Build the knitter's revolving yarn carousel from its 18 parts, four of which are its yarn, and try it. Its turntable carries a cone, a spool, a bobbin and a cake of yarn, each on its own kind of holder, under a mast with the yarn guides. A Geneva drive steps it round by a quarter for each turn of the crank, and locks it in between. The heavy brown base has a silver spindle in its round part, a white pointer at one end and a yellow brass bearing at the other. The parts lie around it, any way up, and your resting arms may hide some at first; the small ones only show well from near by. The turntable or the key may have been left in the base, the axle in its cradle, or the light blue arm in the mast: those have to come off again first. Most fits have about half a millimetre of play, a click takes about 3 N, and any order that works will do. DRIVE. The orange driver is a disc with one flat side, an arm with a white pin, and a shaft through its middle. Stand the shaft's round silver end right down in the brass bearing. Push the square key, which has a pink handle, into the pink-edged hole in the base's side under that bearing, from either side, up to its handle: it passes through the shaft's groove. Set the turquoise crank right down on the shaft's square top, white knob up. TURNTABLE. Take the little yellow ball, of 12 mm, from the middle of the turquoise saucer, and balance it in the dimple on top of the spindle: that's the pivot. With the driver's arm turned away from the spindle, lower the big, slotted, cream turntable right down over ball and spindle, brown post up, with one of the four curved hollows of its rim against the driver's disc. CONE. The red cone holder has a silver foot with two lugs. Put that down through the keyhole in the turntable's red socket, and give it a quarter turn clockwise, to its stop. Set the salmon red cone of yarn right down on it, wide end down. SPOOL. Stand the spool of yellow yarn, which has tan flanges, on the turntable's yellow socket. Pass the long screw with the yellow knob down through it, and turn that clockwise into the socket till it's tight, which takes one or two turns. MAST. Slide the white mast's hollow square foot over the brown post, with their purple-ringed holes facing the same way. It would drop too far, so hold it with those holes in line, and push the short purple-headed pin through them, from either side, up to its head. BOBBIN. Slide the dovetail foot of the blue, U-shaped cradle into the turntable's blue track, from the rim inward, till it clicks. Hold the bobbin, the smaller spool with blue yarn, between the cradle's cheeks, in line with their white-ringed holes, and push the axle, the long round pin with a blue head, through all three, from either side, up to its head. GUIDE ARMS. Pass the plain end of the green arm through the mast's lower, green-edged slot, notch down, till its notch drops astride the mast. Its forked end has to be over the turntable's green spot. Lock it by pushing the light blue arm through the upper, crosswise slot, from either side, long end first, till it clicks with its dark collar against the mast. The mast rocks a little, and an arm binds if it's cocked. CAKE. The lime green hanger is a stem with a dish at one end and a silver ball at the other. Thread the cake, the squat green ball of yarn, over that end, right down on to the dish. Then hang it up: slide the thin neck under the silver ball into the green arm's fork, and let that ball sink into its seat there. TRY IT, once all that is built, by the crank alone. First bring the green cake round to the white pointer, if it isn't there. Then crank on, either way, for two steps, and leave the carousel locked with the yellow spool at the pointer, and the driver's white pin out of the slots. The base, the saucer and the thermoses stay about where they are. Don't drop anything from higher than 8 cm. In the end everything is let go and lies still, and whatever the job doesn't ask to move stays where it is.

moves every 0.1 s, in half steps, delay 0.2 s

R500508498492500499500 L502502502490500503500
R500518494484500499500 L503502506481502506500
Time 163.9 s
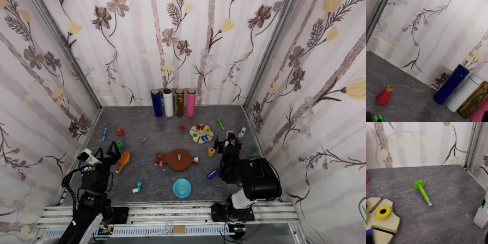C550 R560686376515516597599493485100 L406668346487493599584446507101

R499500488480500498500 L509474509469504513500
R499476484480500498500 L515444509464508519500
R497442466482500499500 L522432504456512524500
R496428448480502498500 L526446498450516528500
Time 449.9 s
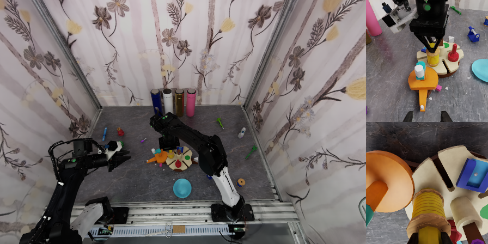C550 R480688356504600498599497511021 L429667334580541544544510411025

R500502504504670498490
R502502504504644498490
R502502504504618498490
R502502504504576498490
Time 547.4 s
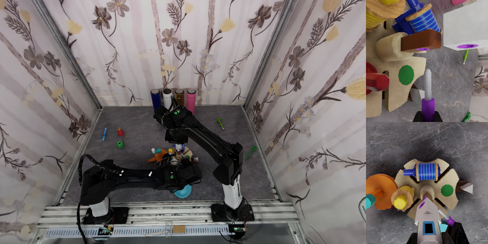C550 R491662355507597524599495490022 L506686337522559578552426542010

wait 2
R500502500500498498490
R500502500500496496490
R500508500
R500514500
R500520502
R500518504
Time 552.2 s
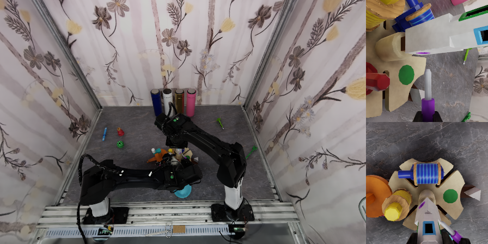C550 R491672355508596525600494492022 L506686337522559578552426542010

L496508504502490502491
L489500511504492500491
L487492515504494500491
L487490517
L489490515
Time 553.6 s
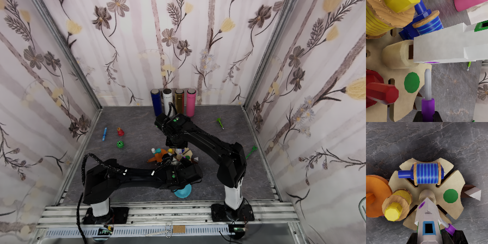C550 R491672355507597525600494492022 L504688339518559579552427544010

L500490500
L500492500
L500496498
hold
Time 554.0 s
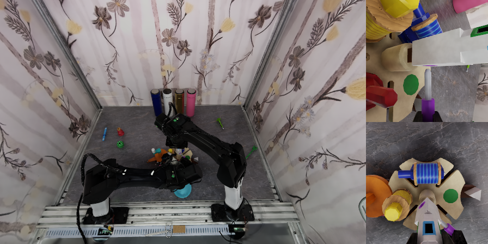C550 R491672355507597525600494492022 L504688339518559579552426543010

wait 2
L500502500
L498502502
L498500504
L498500504
L498498506
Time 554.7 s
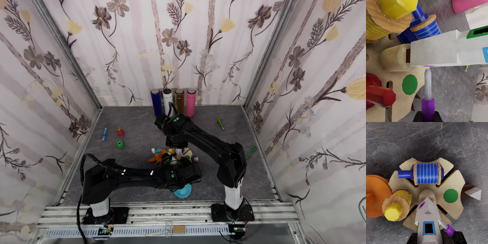C550 R491672355507597525600494492022 L504687339518558579552426543010

L497498508
L495498508
L497498508500502498491
L498498506
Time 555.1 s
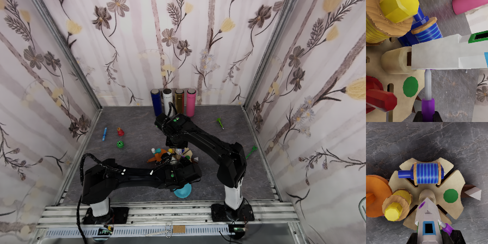C550 R491672355507597525600494492022 L503687340517558579552426543010

L498500506
L495500508
L493500507
L494500505
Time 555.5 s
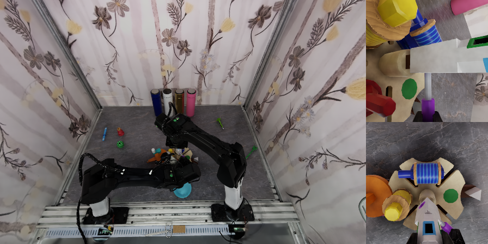C550 R491672355507597525600494492022 L503687341518558580551425542010

L496500504
hold
hold
hold
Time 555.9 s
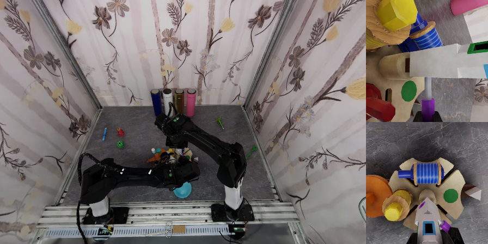C550 R491672355507597525600494492022 L502687341519557580551425542010

hold
hold
hold
hold
hold
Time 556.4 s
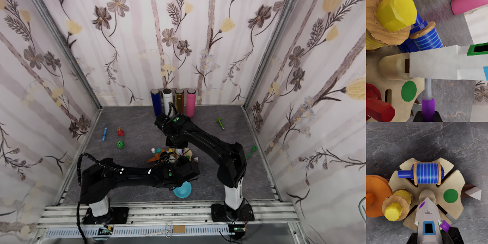C550 R491672355507597525600494492022 L502687341519558579551425542010

L494500503502498504491
L487500507505494506491
L483498511507492507491
L483498511507492507491
L479498514509490509491
L472498518509488511491
L472498520511488511491
L468498523511486511491
L464498527511486511491
L466498523511486511491
L466498523511486511491
L464496523511486511491
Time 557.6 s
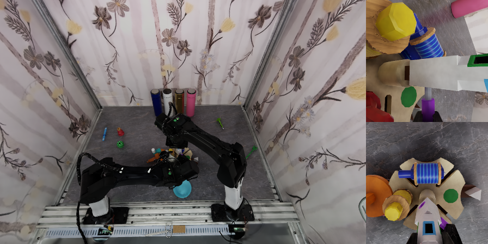C550 R491672355507597525600495492022 L501687343517558580551426543010

L460496525511486513491
L462496525511486511491
L462496523511488511491
L460496525511488511491
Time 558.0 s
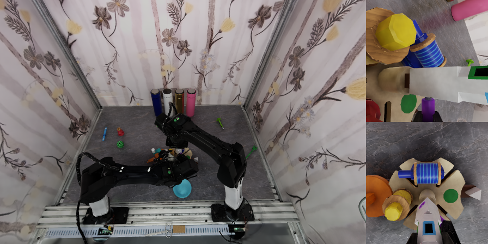C550 R491672355507597525600495492022 L500687344516558580551426543010

L457496529509486511491
L457496529509486511491
L455496530509486511491
L453496532509486511491
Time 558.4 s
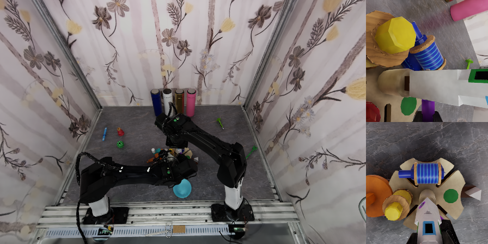C550 R491672355507597525600495492022 L500687345517557580552426542010

L455496530509484511491
L455496528509484511491
L460498525507484509491
L466498521507486509491
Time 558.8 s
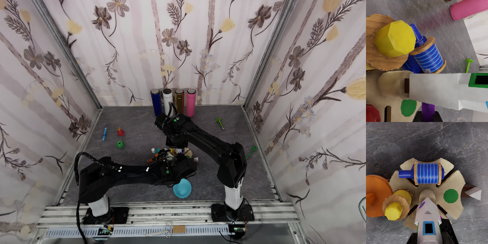C550 R491672355507597525600495492022 L499687345518557580552425541010

L470500520505488506491
L477500516505490506491
L481500512504492504491
L481500512504492504491
L485500509502494502491
L490500505502496502491
L490500505
L490500505
L490500505
L490500505
L490500505
L490500505
L490500505
L490500505
L490500505
R500500500498500498515 L494502503502498502514
R500500500498500498515 L496502502500498502509
R504490494498500498514 L496502502500498502507
R506480497498500496500 L517500491498506496500
R521466508500504498500 L508498479496504500500
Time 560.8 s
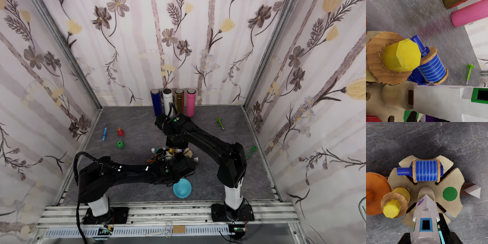C550 R492672354508597523600494493035 L497687347514556581552426542020

R535454519500506500500 L501494466494502501500
R557472533500510500500 L486478449494504503500
R575486544500512498500 L477466436494504503500
R584496547500512496500 L476460432496506502500
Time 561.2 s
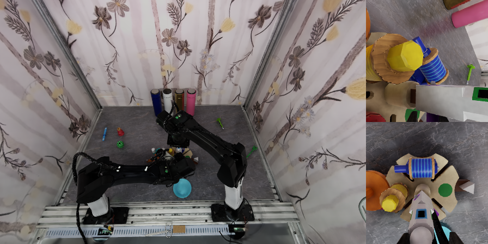C550 R494668354507598521599495491036 L496687345513557581553427543019

R608502549503516490500 L487454443494510498500
R634508549505520482500 L498454452492514497500
R658512553506524474500 L503452462492514495500
R658510551511524463500 L517470467492514495500
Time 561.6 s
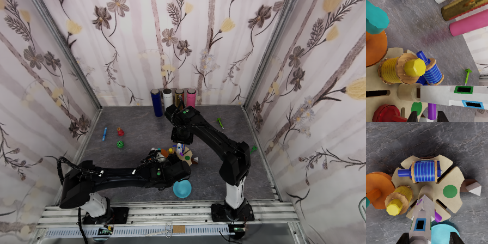C550 R495669357494599514599507490037 L488678340510556582554427543019

R656508549512526453500 L528484472492514495500
R651508547515524445500 L538494477493512493500
R639506540514524447500 L542496479493512491500
R591506520508510471500 L560474497493512487500
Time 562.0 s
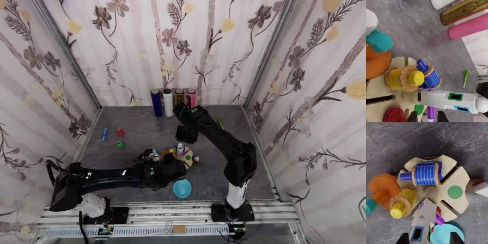C550 R503670361491599512598511484037 L484674338509557582555429543019

R573512510503506484500 L575456516495512486500
R585514515501510492500 L586444531495512486500
R573502520506510497500 L570472526493512493500
R569500520508510501500 L549500510490512499500
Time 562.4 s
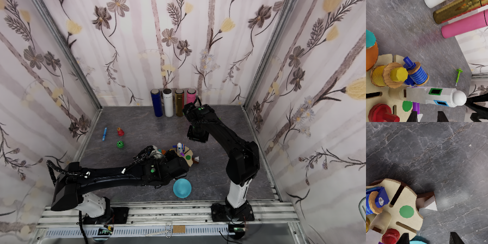C550 R520674363510599511597493476037 L488667340513555583552425542019

R569504516508510503500 L537518493490512501500
R579510515506512502500 L533520487490512499500
R559506517506510504500 L535518489492512497500
R555506517506508504500 L537518489492512497500
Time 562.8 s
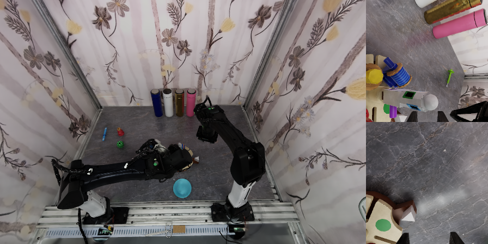C550 R532677364513599508594491468037 L491663344513555583551425542019

R557510517505508506500 L537516489492512497500
R571516514503512508500 L533512489494510498500
R555508515505510506500 L525504492496508496500
R553506518505508506500 L516496495498504496500
